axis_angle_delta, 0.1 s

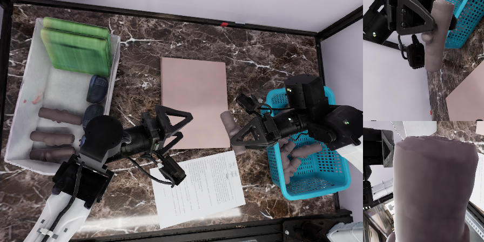R 305 -46 213, -32 87 -37, -17 -44 -88, 37. L 340 95 231, 27 -95 -18, -40 6 -91, 79. Camera 289 202 702, 13 -22 -97, -2 -98 22

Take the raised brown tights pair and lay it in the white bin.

right position: 0.0 2.2 2.4; rotation: 0.89 0.46 0.01 5.7; gripper: 0.0
left position: -0.2 -1.5 -0.1; rotation: -0.74 -0.59 -0.31 3.3; gripper: 8.0
